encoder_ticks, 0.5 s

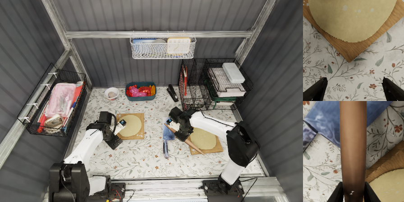R joints 37 101 72 -60 5 -8, 258 -125 69, 4 -6 -100, 71 -70 8, 27. L joints -3 73 47 -47 -2 43, 258 293 81, 28 -1 -96, -69 -70 -19, 88. Camera -117 65 882, 63 -1 -77, -2 -100 -1
2466,3198,2863,1367,2107,1958,27,2009,2877,2577,1513,2028,2540,88

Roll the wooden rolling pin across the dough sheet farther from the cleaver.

2315,2999,2662,1457,2114,1471,17,2009,2877,2577,1513,2028,2540,88
